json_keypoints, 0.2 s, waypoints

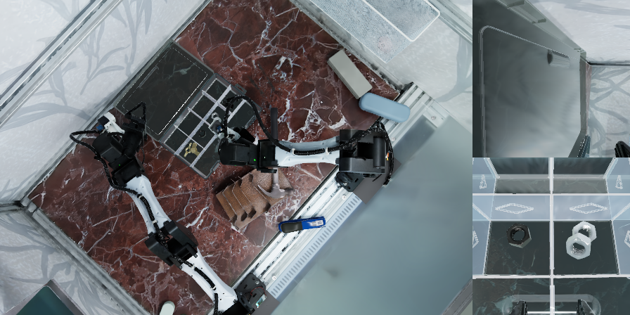R 392 -62 54, 67 4 -74, 7 -100 1, 34. L 641 62 52, 42 -82 -39, 7 -40 91, 94. Camera 265 17 1157, 5 -5 -100, -74 -67 0
{"right": {"points": [312.0, -66.6, 143.8, 390.1, -35.0, 54.2, 393.7, -89.3, 54.7]}, "left": {"points": [589.8, 160.3, 98.7, 644.9, 39.6, 104.0, 636.6, 85.1, -0.2]}}

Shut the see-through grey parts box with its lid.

{"right": {"points": [311.8, -66.5, 143.8, 390.1, -37.1, 54.2, 393.4, -87.0, 54.6]}, "left": {"points": [589.8, 160.3, 98.8, 645.0, 39.4, 104.4, 636.5, 85.2, -0.6]}}
